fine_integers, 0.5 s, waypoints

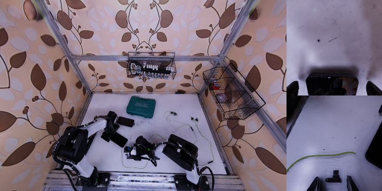R 148 102 13, -8 82 -57, 99 10 0, 33. L 287 246 22, 4 5 -100, 88 -47 1, 92. Camera -58 -25 896, 65 3 -76, 3 -100 -2
14793,10235,1301,-15436,-17118,-8067,3329,28696,24633,2228,-26684,-16057,-995,9178

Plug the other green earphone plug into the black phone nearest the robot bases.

14809,10521,1090,-15404,-17236,-8005,3340,28721,24514,1508,-26709,-15940,-795,9176
